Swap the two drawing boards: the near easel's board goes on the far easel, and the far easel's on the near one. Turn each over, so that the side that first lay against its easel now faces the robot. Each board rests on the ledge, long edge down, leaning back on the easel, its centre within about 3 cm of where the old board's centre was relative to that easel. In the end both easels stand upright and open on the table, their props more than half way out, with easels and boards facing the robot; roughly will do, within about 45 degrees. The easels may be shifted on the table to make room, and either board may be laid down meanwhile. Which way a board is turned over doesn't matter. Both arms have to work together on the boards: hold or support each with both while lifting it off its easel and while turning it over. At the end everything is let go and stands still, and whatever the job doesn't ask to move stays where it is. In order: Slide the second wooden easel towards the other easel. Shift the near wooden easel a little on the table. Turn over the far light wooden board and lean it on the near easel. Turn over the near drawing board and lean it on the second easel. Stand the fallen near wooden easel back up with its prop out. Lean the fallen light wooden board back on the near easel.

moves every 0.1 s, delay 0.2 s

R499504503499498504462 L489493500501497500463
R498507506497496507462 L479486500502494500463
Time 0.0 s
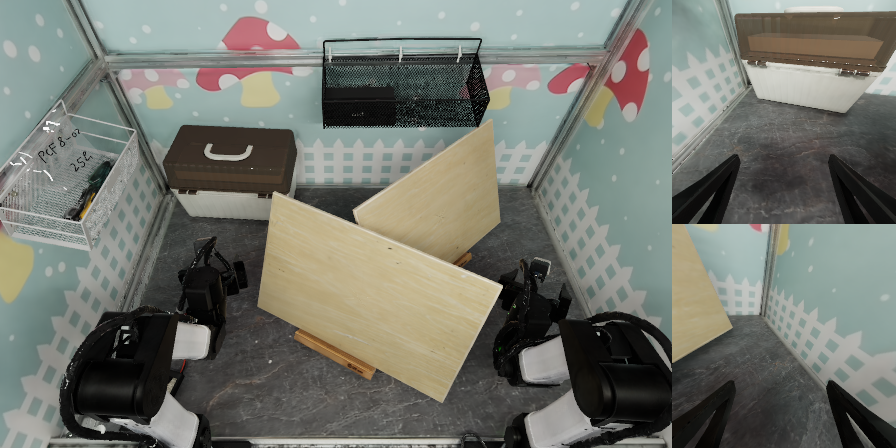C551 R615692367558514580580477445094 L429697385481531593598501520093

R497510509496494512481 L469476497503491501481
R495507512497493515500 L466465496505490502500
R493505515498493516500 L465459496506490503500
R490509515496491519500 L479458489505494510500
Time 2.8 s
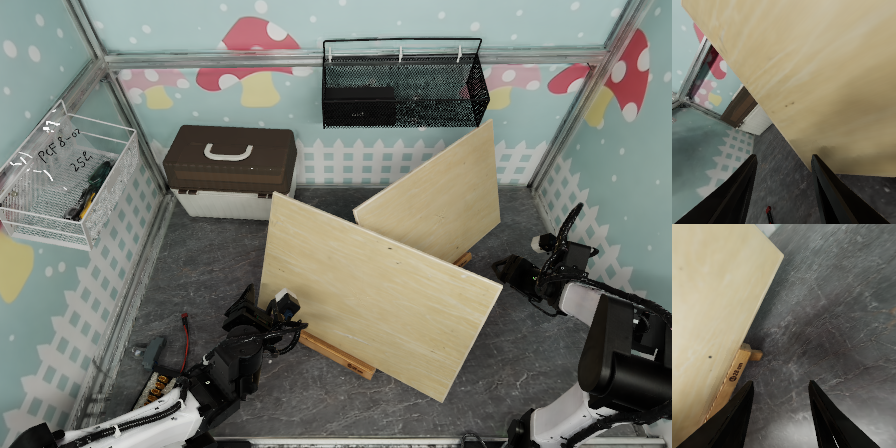C551 R602707381474569568580555475057 L464684352507521598564574480057

R483498501492492521500 L520511481499508516500
R486497502493493518500 L516510484499507513500
R485497501492493519500 L517512482500508514500
R483496500492492521500 L518513480500509515500
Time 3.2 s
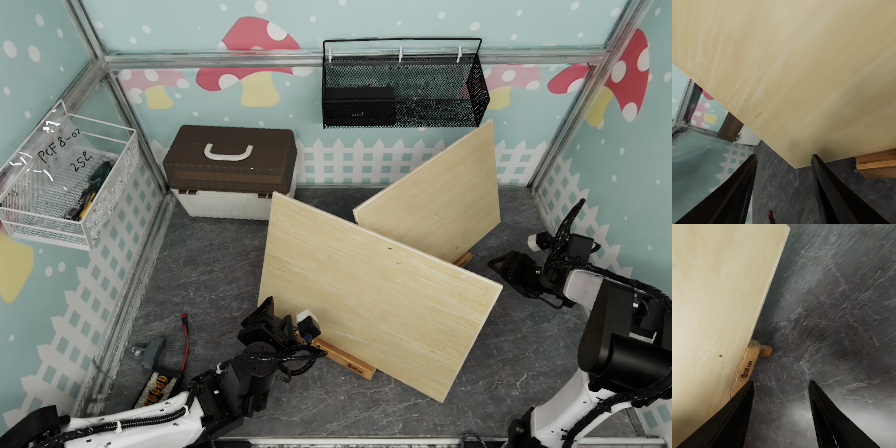C551 R599707383459568561572565475057 L473687345517523596550582471057

R486496500493493518500 L515512483500507513500
R485497499493492520500 L516512483501508514500
R482496498492491522500 L518513482501509515500
R485495499494493518500 L515510485501508512500
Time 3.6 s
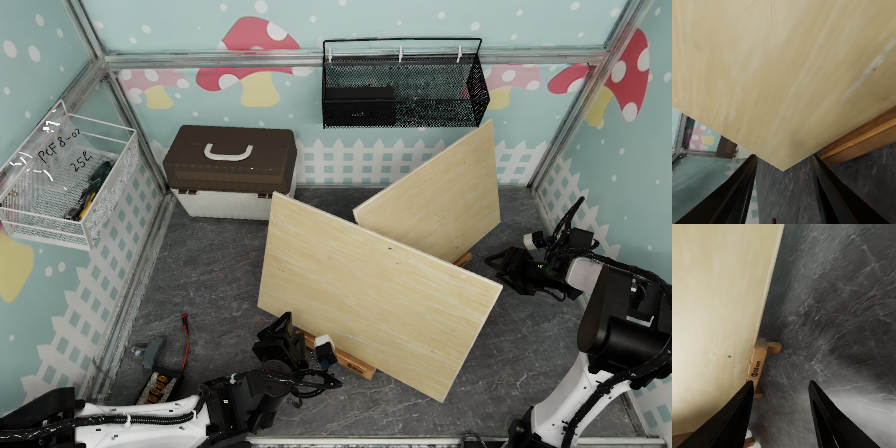C551 R596708384446565554561574473057 L479691340523526594535587466057

R483495498493493519500 L518509484501509512500
R481494497493492522500 L520509483502510512500
R485494500495493518500 L518507486501508510500
R483495499494493520500 L522506486502509510500
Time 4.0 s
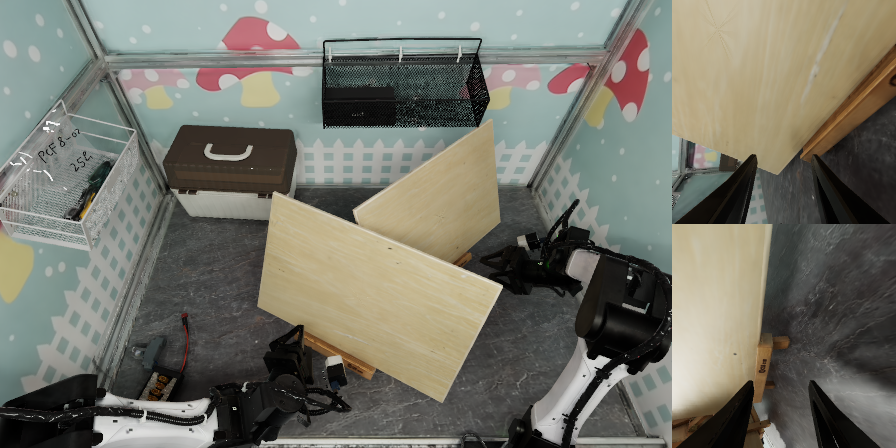C551 R593708386431557545549582471057 L486698332532532589512592462057

R482493497493493521500 L525503487502509509500
R484492499494494519500 L524502488502508507500
R486492497495495516500 L523500490502507506500
R488491495496496513500 L522499492502506504500
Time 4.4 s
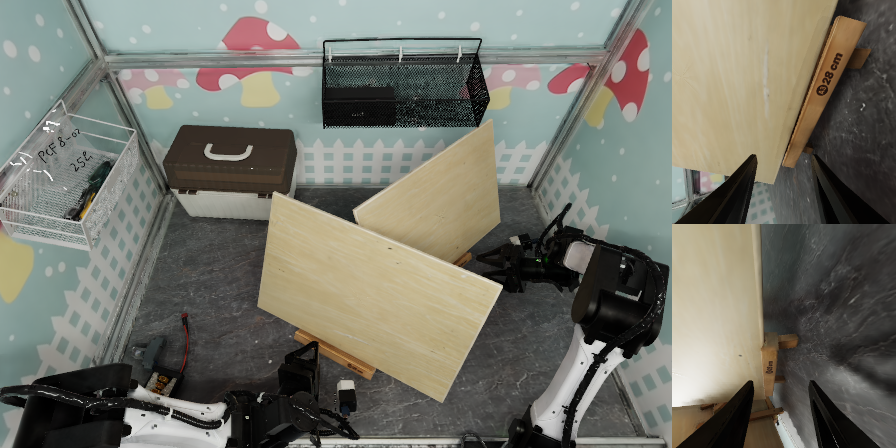C551 R590709387423549540539587469057 L491703327536537586497592462057

R490491497497497511500 L522499493501507504500
R491492499498498510500 L520499494501506503500
R492494498498498509500 L518497495501505501500
R493494499499498508500 L516496495501504500500
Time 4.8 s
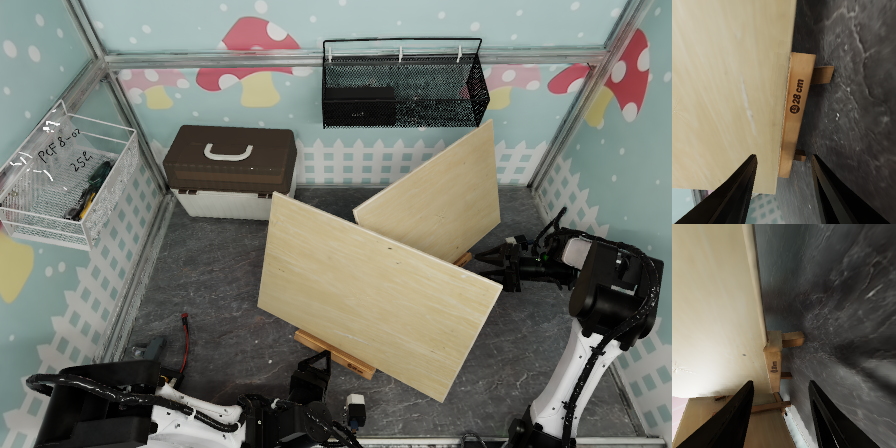C551 R589708386418544537533588467057 L495705325538539583486592463057

R494494499499498507500 L515495496500504499500
R494493499499499506500 L515495497500503499500
R494494499499499505500 L515497497500504499500
R495495499500499504500 L516499496500504500500
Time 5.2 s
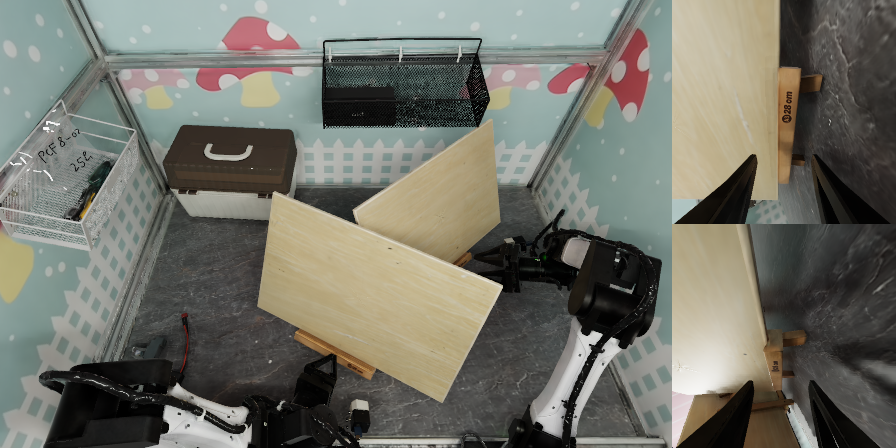C551 R588708386416541536530589466057 L498706324540541582481591464057

R496497500 L514498496500504500500
R497499500 L513495497500503498500
L511493498500502497500
L510493499500501497500
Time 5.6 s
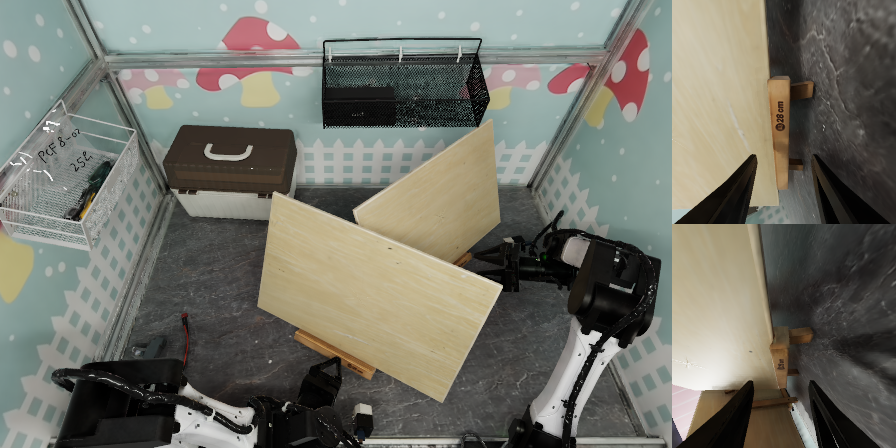C551 R587707386415539536527590466057 L499708323541542581477591464057

L509493499500501497500
L509494499500500497500
L506495499
L503498499
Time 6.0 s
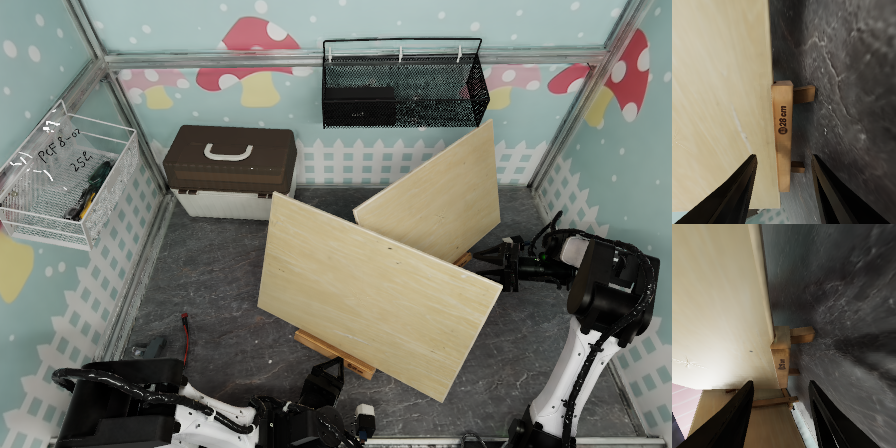C551 R587707386415539535527590466057 L501707323542542581478591465057

hold
hold
hold
R496503504 L503503506
R492506508 L506506511
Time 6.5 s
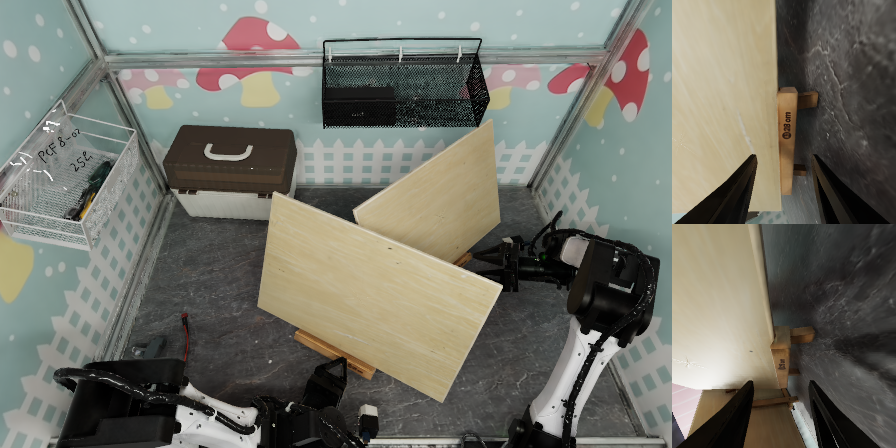C551 R587707386415539535527590466057 L502706322543541580479591465057

R489508511 L509508514
R489509510 L510505514501501498500
R492509508 L512502512501502497500
R495508506498502500500 L512499509501503497500
